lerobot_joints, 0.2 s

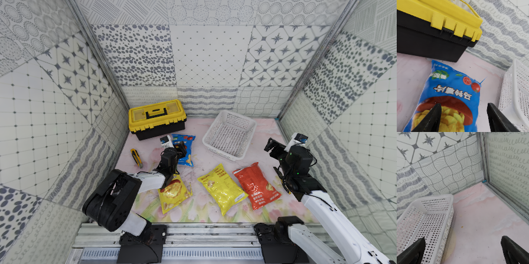R joints 2 52 34 0 16 23, 339 -332 233, 92 -23 -32, -32 -90 -29, 93. L joints -26 91 31 43 -19 -33, 407 175 128, 95 -9 -31, 7 -88 46, 59. Camera -41 61 799, 63 0 -78, 0 -100 0
{"right_j1.pos": 2.0, "right_j2.pos": 51.5, "right_j3.pos": 33.6, "right_j4.pos": 0.0, "right_j5.pos": 16.2, "right_j6.pos": 22.7, "right_grip.pos": 100, "left_j1.pos": -25.7, "left_j2.pos": 91.2, "left_j3.pos": 31.0, "left_j4.pos": 43.0, "left_j5.pos": -19.1, "left_j6.pos": -33.5, "left_grip.pos": 63}

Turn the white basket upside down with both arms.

{"right_j1.pos": 2.0, "right_j2.pos": 51.5, "right_j3.pos": 33.6, "right_j4.pos": 0.0, "right_j5.pos": 16.2, "right_j6.pos": 22.7, "right_grip.pos": 99, "left_j1.pos": -31.6, "left_j2.pos": 95.0, "left_j3.pos": 34.2, "left_j4.pos": 47.3, "left_j5.pos": -25.8, "left_j6.pos": -45.2, "left_grip.pos": 53}
